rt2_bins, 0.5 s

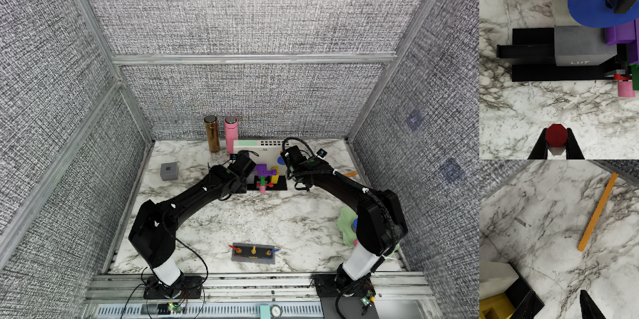R 397 -227 152, 54 -43 -72, -71 -69 -12, 41. L 341 88 155, 51 0 -86, -3 -100 -2, 16. Camera -118 64 887, 63 0 -78, -1 -100 -1

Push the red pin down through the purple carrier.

0 136 103 119 138 145 93 139 148 87 141 127 87 128 255
